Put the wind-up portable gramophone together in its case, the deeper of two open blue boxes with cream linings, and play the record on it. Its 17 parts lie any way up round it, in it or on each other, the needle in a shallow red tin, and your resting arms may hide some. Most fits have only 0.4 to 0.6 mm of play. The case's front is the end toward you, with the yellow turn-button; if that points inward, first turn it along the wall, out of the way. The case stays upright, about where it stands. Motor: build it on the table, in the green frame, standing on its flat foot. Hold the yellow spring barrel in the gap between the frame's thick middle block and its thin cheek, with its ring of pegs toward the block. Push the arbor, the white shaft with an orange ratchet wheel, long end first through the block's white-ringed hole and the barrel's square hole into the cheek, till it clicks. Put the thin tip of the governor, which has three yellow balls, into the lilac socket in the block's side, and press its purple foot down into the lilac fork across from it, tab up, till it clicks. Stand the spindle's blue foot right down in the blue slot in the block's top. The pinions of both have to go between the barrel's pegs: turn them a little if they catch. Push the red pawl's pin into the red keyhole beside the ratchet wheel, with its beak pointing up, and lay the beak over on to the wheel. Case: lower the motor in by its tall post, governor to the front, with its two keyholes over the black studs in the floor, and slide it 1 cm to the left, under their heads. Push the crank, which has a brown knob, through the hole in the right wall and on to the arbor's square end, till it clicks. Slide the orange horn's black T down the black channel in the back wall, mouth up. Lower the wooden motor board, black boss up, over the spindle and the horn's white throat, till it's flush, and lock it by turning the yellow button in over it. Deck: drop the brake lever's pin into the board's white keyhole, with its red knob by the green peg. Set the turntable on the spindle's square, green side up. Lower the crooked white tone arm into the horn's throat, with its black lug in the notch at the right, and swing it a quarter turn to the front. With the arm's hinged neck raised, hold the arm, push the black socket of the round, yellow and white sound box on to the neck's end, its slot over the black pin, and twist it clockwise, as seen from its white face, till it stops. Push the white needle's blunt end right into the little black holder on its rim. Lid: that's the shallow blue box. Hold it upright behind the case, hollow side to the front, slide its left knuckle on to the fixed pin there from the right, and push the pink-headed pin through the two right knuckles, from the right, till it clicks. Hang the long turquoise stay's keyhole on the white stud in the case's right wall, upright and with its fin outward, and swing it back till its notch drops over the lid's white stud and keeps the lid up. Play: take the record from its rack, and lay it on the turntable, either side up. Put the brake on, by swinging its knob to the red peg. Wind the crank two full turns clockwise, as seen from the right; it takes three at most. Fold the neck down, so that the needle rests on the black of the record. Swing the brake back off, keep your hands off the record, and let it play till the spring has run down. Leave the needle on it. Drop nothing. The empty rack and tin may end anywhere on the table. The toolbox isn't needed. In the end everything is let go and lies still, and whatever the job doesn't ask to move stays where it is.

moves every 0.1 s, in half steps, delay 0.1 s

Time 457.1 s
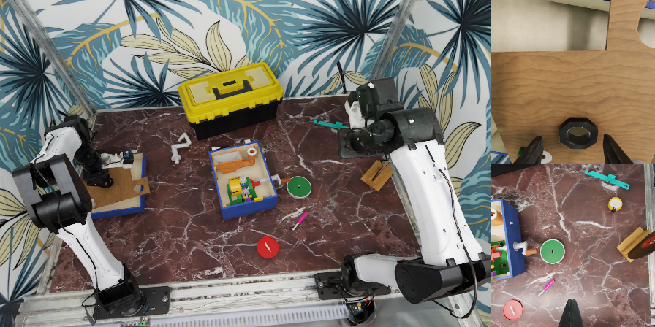C556 R561646367494587549600501509000 L384706375498600500535501406056

L498512496
L498504498
hold
hold
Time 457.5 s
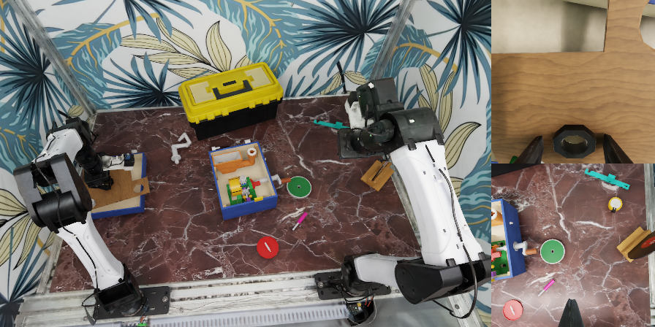C556 R561646367494587549600501509000 L384708374498600499535499406056

L500498498498500500480
L500498500498500500480
L500498500498500500489
hold
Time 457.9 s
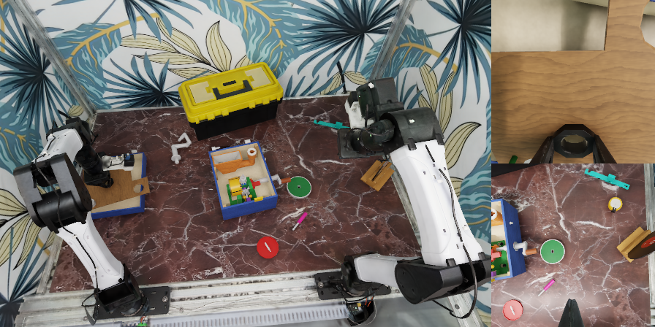C556 R561646367494587549600501509000 L384708374498600498535499406036

hold
L500496500
L500496500500500500464
L500496502500500500464
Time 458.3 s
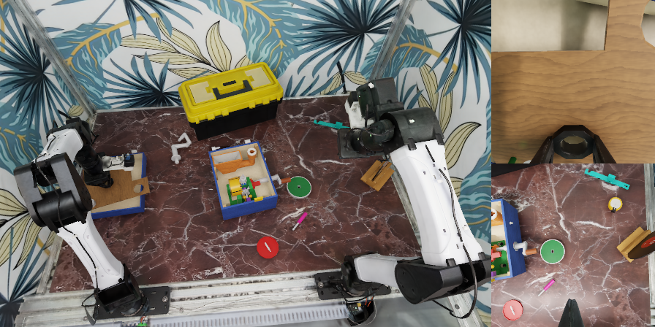C556 R561646367494587549600501509000 L384708374498600498535499406036

L500496502500500500465
L500496502502500500466
L500498502502500500466
hold
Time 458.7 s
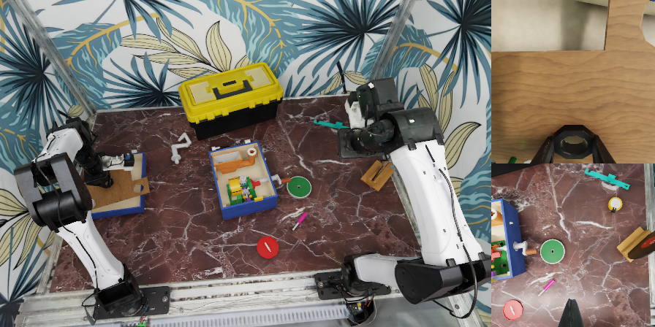C556 R561646367494587549600501509000 L384708374498600497535498406036

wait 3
L500480502
L500464502
L534444523504486500490
L567430544504472502490
L611434561506454500490
L647446568504444498490
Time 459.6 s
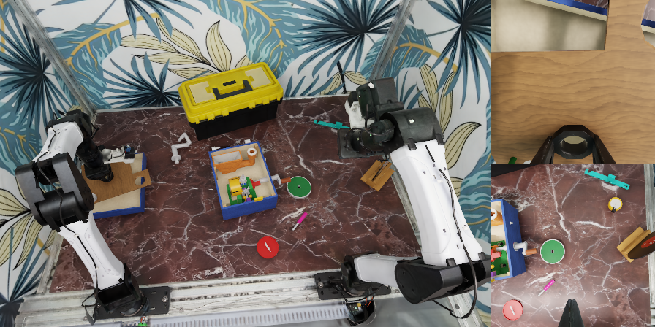C556 R561646367494587549600501509000 L388701379497600499543501409036

L660464555502432496490
L657476545500424494490
L652482531499422494490
L652480525500420494490
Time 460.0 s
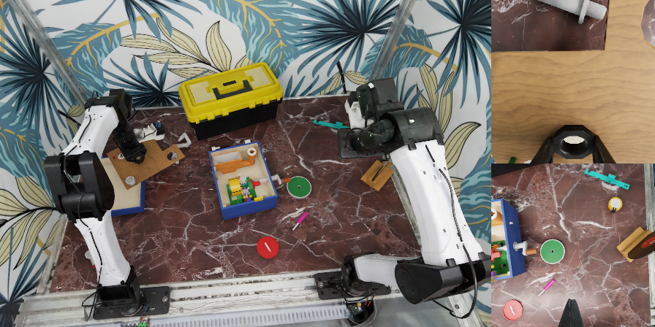C556 R561646367494587549600501509000 L414694390498600503564503423036

L653476515502420494490
L658474507502422494490
L657474495503422492490
L656476487503422492490
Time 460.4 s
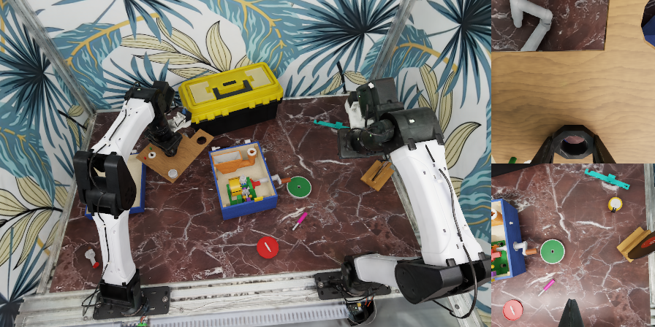C556 R561646367494587549600501509000 L441689394501600505586502448036

L653478473501422490490
L651478466499424490490
L648478454499424488490
L647478446499424488490
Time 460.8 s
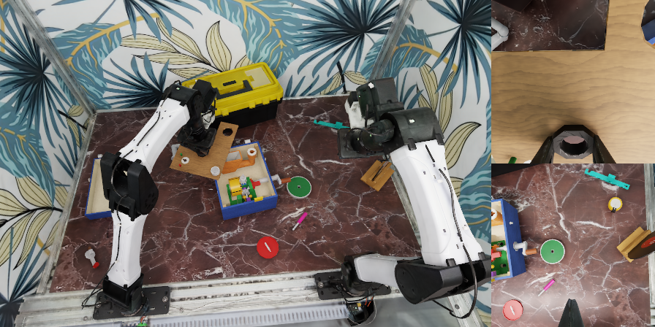C556 R561646367494587549600501509000 L468684390505600507598497478036

L638480433497428488490
L632480431497430488490
L599500440497440490490
L572518450497450494490
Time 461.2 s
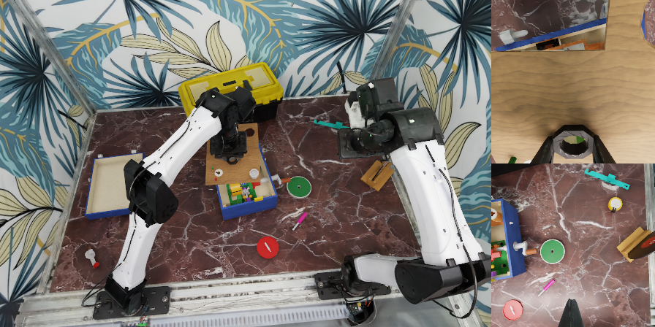C556 R561646367494587549600501509000 L491680379509599509599490508036

L534530473496464498490
L513528491500476498490
L505512506506486497490
L505496508508494495490
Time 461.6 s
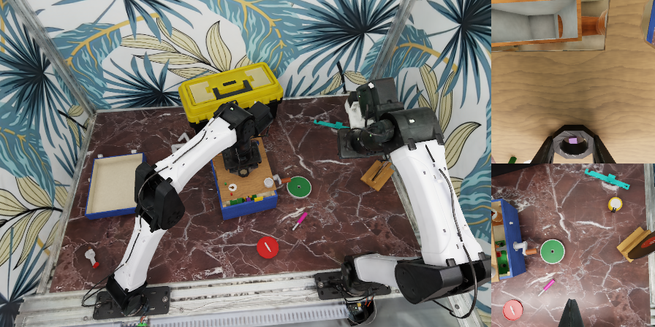C556 R561646367494587549600501509000 L497687373507600504597492524036

L507478511511496493490
L505474508510498495490
L501474506510500495490
L501474506508500495490
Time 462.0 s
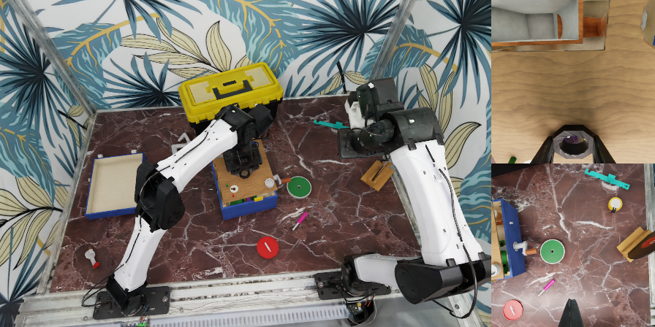C556 R561646367494587549600501509000 L497688373508600505596491527036

L502476504508500497490
L500480504506500499490
L500488502
L500494504
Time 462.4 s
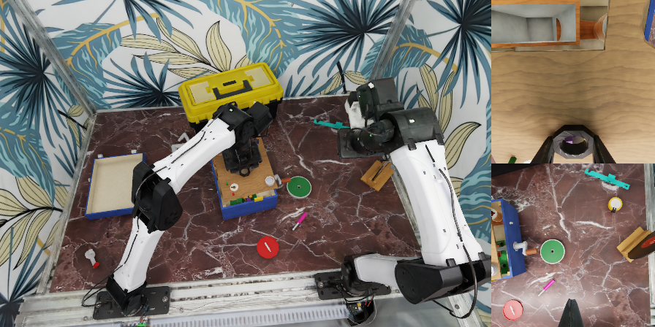C556 R561646367494587549600501509000 L497686374509599507596489527036

L500496502
L500496504
L500498502
hold
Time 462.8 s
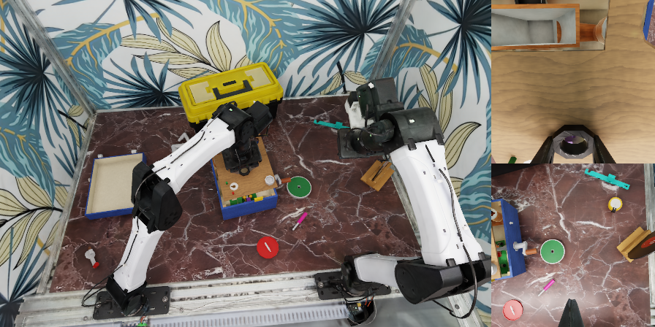C556 R561646367494587549600501509000 L497685374509599509596489527036

hold
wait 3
L498512498
L498518498
L496524500
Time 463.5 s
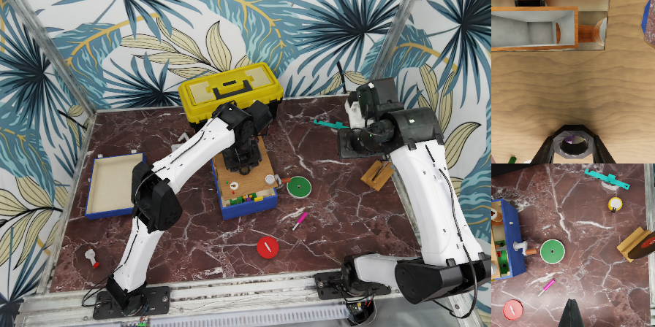C556 R561646367494587549600501509000 L497685374509599509596489527036

L498524500
L498520502502498498490
L498518502
L498512502
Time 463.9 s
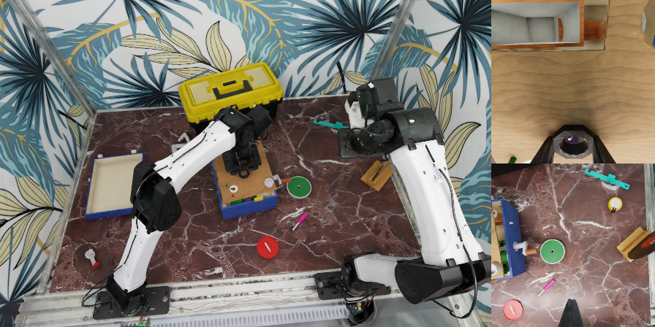C556 R561646367494587549600501509000 L497689374508599508596490527036

L500508504
L502504504
L500504502
L498504500
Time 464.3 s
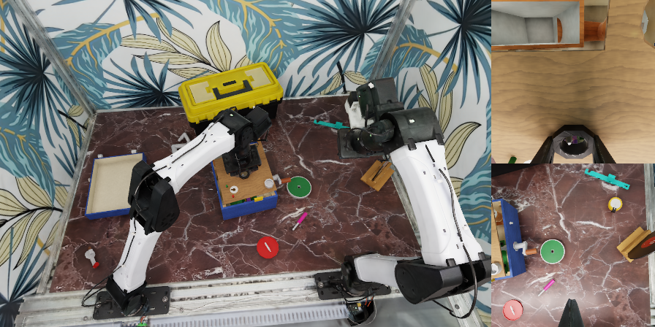C556 R561646367494587549600501509000 L497690374509599509596489527036

L496504500
L496504500
hold
hold
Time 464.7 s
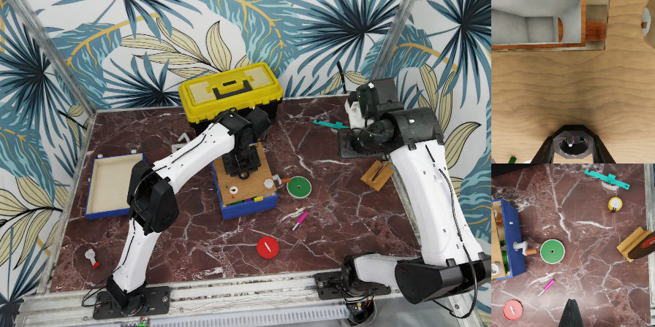C556 R561646367494587549600501509000 L497690374509599509596489527036

hold
hold
hold
L498506502
L498512502
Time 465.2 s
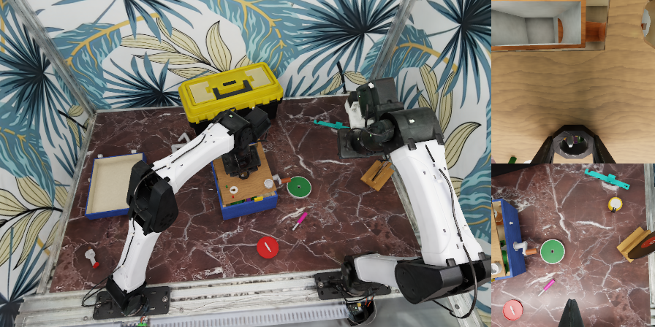C556 R561646367494587549600501509000 L497690374509599509596489527036

L498512500
L500510500
L502508502
L504504502
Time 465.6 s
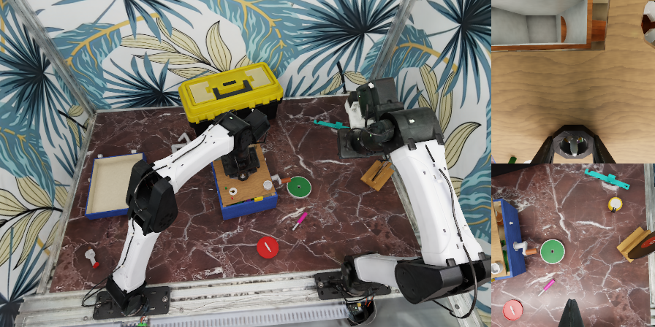C556 R561646367494587549600501509000 L496692374509599508596489528036

hold
hold
hold
hold
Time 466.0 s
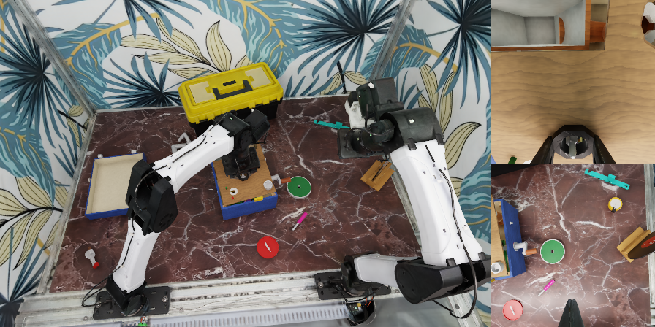C556 R561646367494587549600501509000 L496693374509599509595489527036

hold
L498502498
L498502496
L497502494
L495502492
L495502490
L495502488
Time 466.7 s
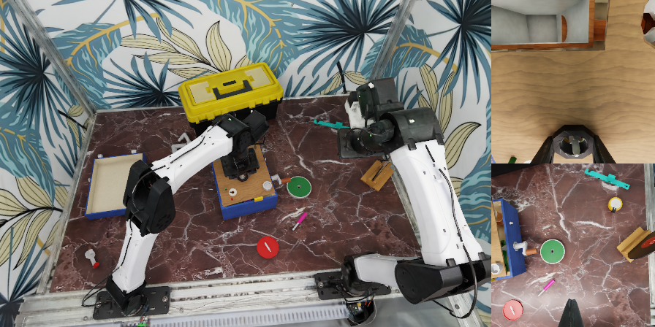C556 R561646367494587549600501509000 L496692373509599509595488527036

L497502490
L497504492
L499506492
L497506492
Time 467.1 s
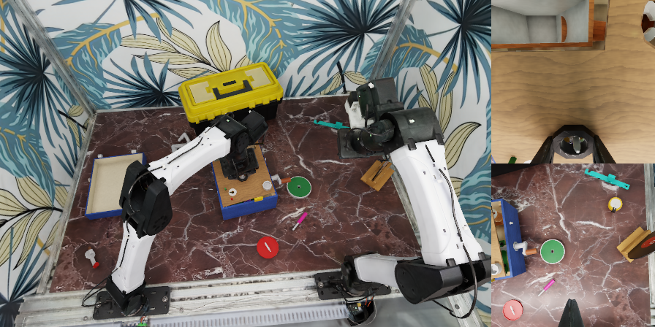C556 R561646367494587549600501509000 L496692373511599511595487528036

L497506492
L499506492
L499506492
L497506494
L495506494
L495506494
L497506494
L497506494
L495506494
L494506496
L494506496
L496504496
L496504496
L496504496
L496504496
L496504496
L496504496
L496504496
L496504496
L496504496
L496504496
L496508496496500504490
L498514496494502505490
L500518496489502509490
L500522496487502511490
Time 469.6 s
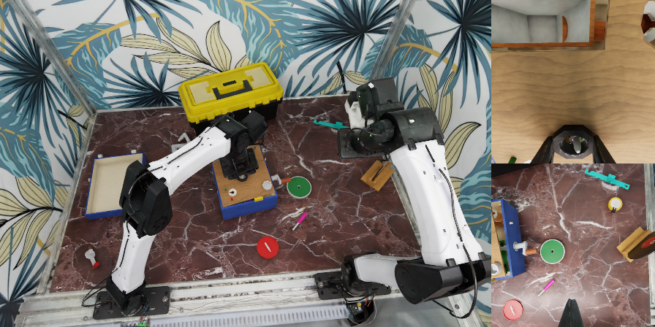C556 R561646367494587549600501509000 L495692373510599510595487528036

L500524498485502511490
L500524498483502509490
L500524498483502509490
L502524498485502507490
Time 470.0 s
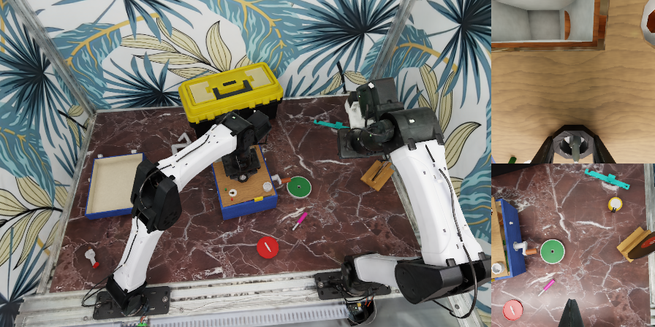C556 R561646367494587549600501509000 L496694373505600504596494528036

L504522500488502505490
L504520500490502503490
L504518500494502501490
L504516500
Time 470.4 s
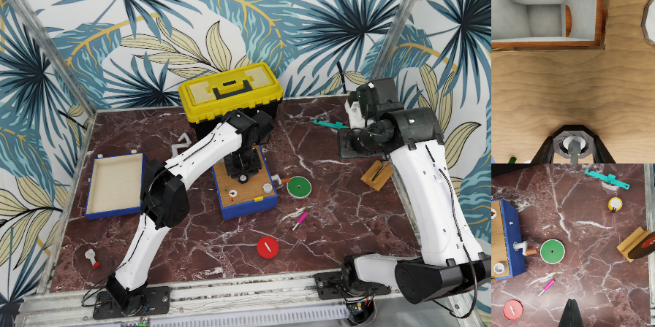C556 R561646367494587549600501509000 L496696373502600500596498528036

L504514502
L504514502
L504514502
L504514502
L504512502
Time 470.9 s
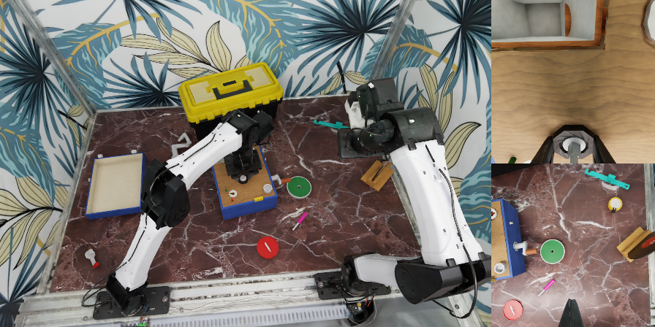C556 R561646367494587549600501509000 L496696373502600499596499528036

L504510502
L504510502
L504510502
L504510502
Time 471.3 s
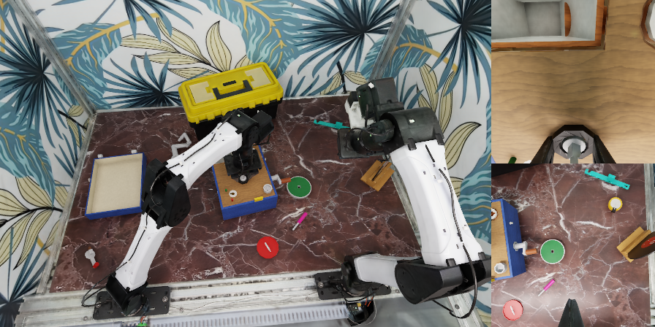C556 R561646367494587549600501509000 L496696373502600498596499528036

L504508502
L502506502
L500504502
L500502502
L500500502
L500500502502500500514
L500500502502500500509
L500500502502500500508
L505500506
L503500506
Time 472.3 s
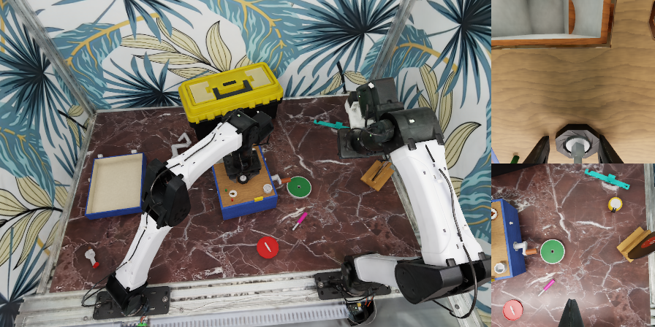C556 R561646367494587549600501509000 L495697373501600497596500528045

L503500506
L503500506
R484510505496486496500 L503500506
R467518509493472489500 L503500506
R441534513487450483500 L503484506
R425542514486434479500 L503470506
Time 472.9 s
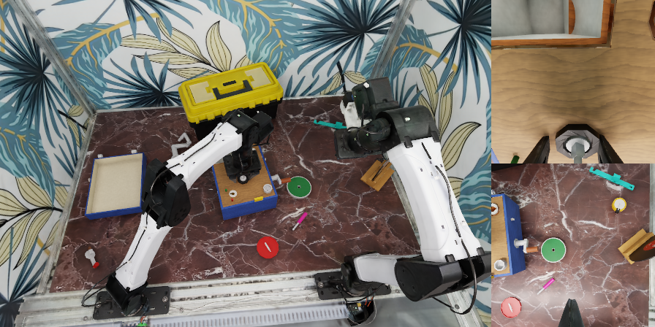C556 R558648368493589546599499517000 L495697373501600497596500528045

R417544509486426477500 L489436511506500497500
R413542507486422477500 L474406518508502495500
R412542501488418477526 L433382529517504489500
R412544495488416477526 L393376533521506490500
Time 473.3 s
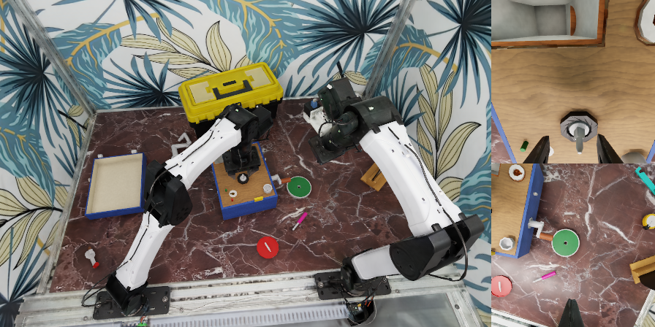C556 R544657369489594533585492551004 L494690374502600498596498527045

R413548485488416477518 L358376518521508494500
R413546481488416479500 L358354518533510487500
R414548473488416481500 L367350509541514485500
R416550469486416481500 L373358503547516488500
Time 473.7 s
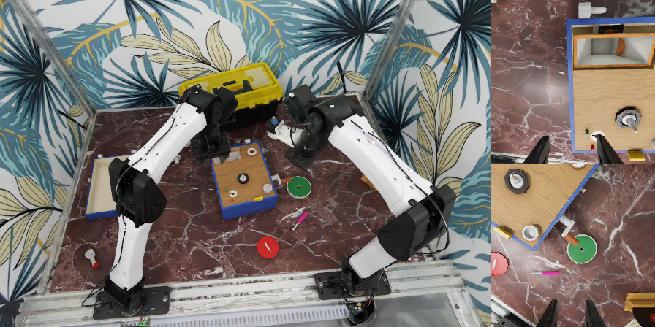C556 R530665367489597521555489582026 L471677376502600500596498527045

R417552461486414481500 L376374498551518492500
R419554457486414481500 L374386492551518494500
R424556448483414483500 L373394477552518500500
R426556444483414483500 L374396469556518503500
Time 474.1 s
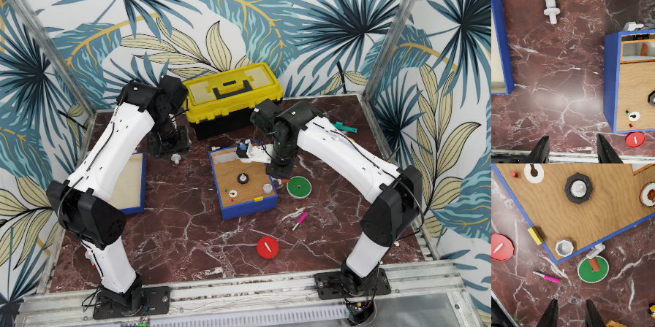C556 R516674361492599509515492599026 L448662370504599512597493522045

R444546451485430487500 L380404452559518509500
R459534458489444489500 L384410444561518515500
R482518474491466493500 L411424454555518517500
R493506483494480496500 L438436475549516516500
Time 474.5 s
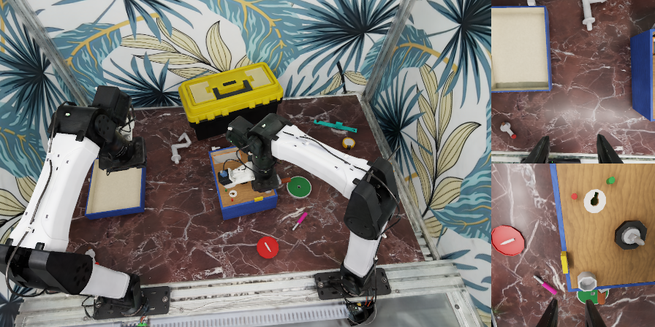C556 R507682354497600502481498598026 L427653356501596528598494516045

R499502488494490498500 L469452505539514511500
R501502488494494498500 L488462523532510507500
R501504488494494498500 L497462534528506502500
R501502488494496498500 L499460532528502500500
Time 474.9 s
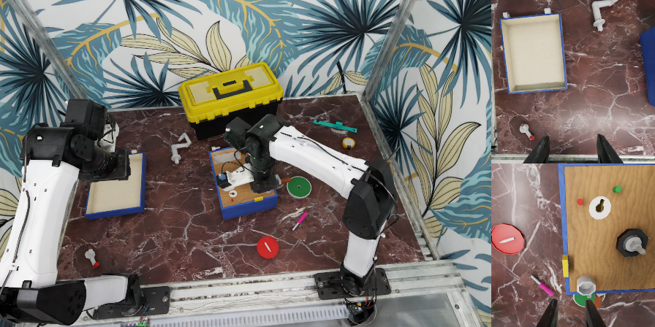C556 R506682354497600502476498597026 L421651351498594535599499510045

R501502488494496498500 L499460532528502500500
R501502490494498498500 L499460532528500500500
R503504490 L500462528526500500500
R505502492 L500466522522500500500
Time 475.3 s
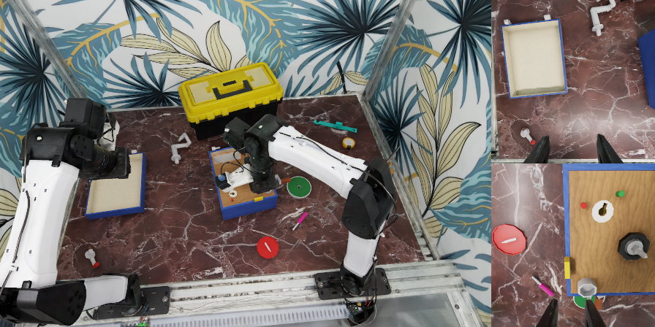C556 R505682353497600500475499597026 L421650353498593538600499509045

R504502496 L499472516518500500500
R504500496 L499480512512500499500
R502500498 L499490508
L502496504
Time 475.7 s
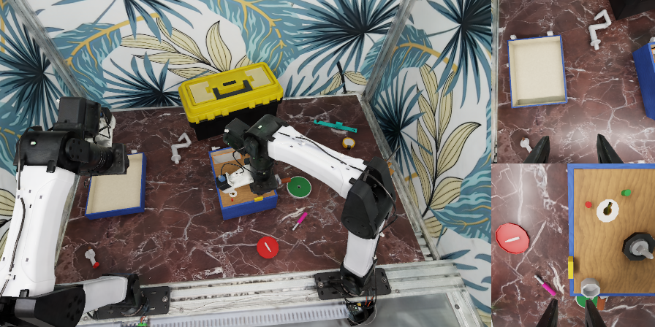C556 R506682352498600499474501597026 L421646355498589546600498509045

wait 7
L502502498
hold
hold
hold
hold
hold
R502522500
R502540500500498498500
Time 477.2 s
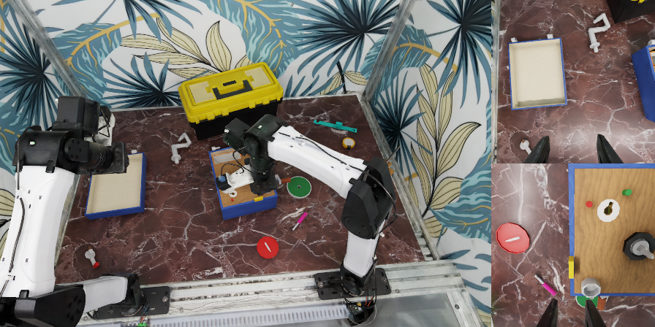C556 R506683352498600498474501597026 L421646355498588547600498509045

R502550502
R495536508
R491528511506498504500
R491524511506498504500
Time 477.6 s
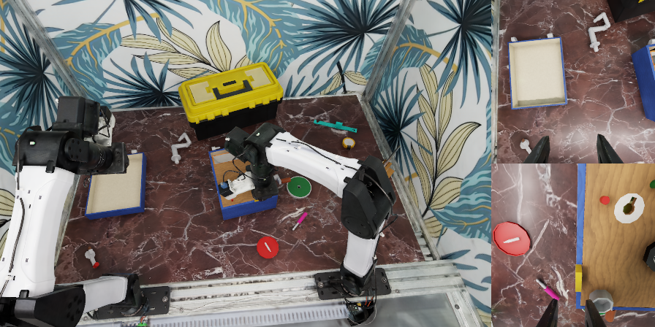C556 R507689351501600496474504597026 L421646355498589546600498509045

R493524509506498504500
R493520509504498504500
R493518509504498504500
R493516509504498504500
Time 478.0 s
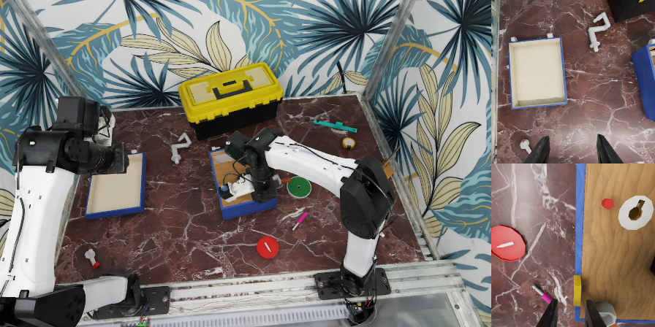C556 R507693351500600497474503597026 L421646355498589546600498509045

R495520508
R497516508
R497510508
R497506508
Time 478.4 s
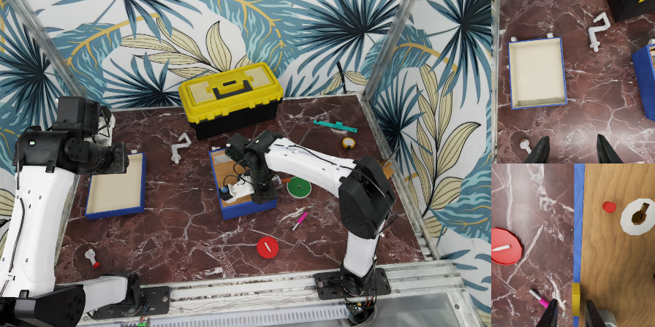C556 R507695351499600498474502597026 L421646355498589546600498509045

R498504506
R500504506
R500504504
R500502504
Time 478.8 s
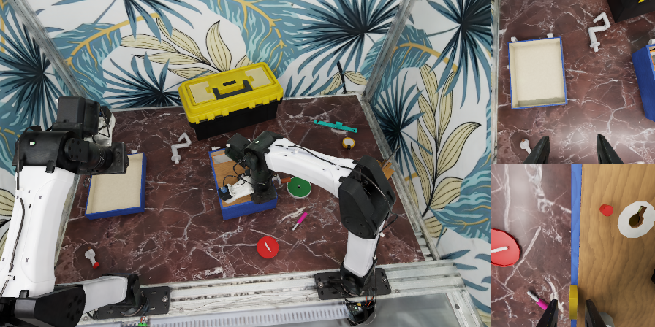C556 R506696352499600498473501596026 L421646355498589546600498509045

hold
hold
R500500502500500500482
R500500500500500500482
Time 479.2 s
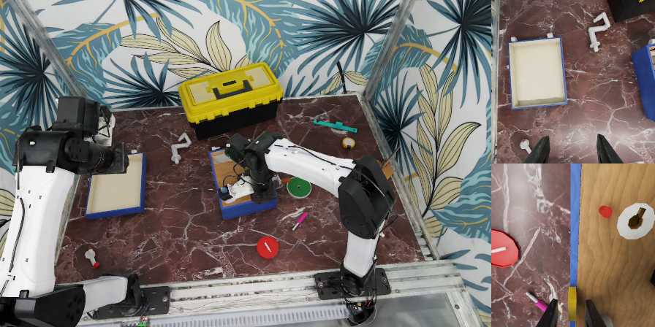C556 R506696352498600498473501596022 L421646355498589546600498509045

R500500500500500500491
hold
hold
hold
R502500498500500498494
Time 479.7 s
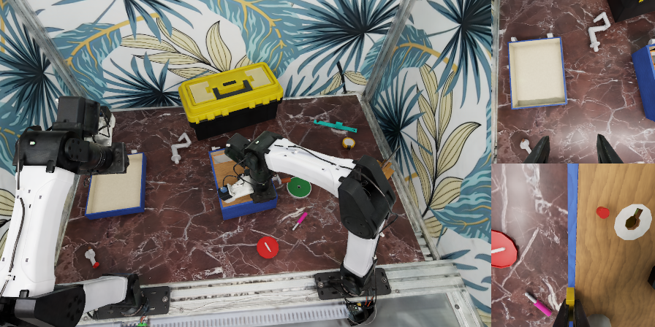C556 R506696352498600499473500596007 L421646355498589546600498509045

R502500498500500498494
R502500498500500498495
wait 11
R502500500498526500495
R500500502498552500495
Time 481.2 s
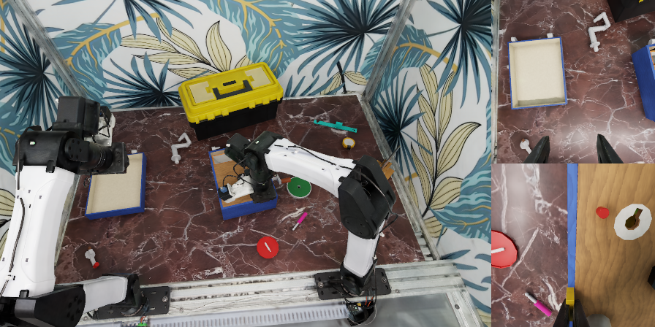C556 R506696352498600499474500596006 L421646355498589546600498509045

R500500502498574502495
R498500502498586502495
R498500502498592502495
R498500502498596502495
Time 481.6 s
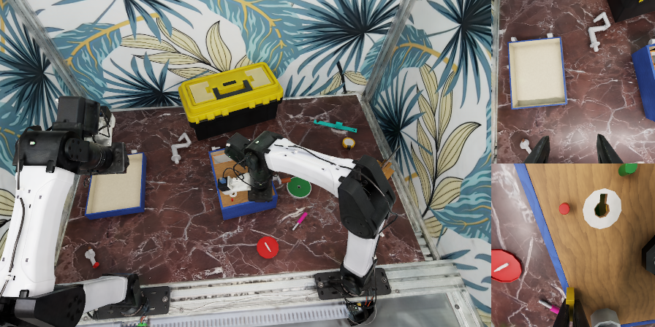C556 R506696353498600500504500600006 L421646355498589546600498509045

R498500504498596504495
R498500504498596504495
R498500504498598504495
R498500502498598504495
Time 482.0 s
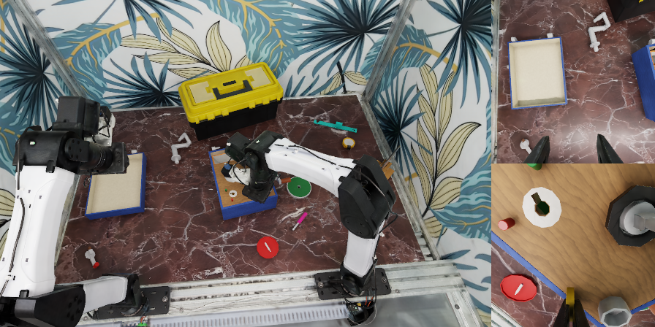C556 R506696355498600501547500588006 L421646355498589546600498509045

R498500504498598504495
R498500504498598506495
R498500504498598506495
R496500504498596506495
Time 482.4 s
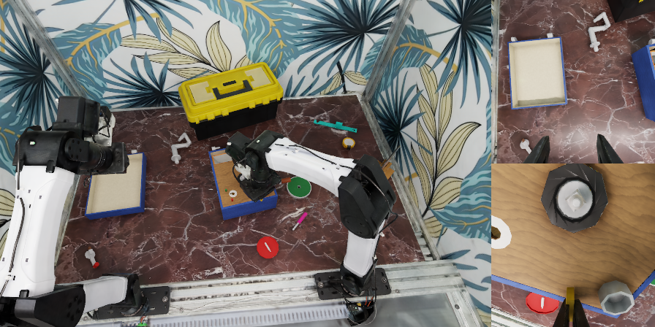C556 R507696356498600502581500559006 L421646355498589546600498509045

R494500501500570506495
R494500501500544506495
R492500501500524504495
R492500501500514504495
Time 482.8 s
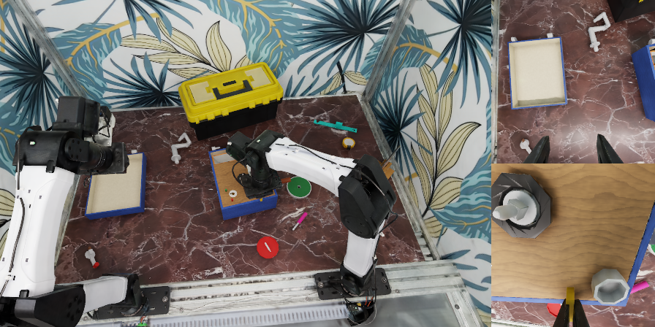C556 R508696357499600503595500531006 L421646355498589546600498509045

R492500501500510504495
R492500501500506504495
R492500501
R492500501
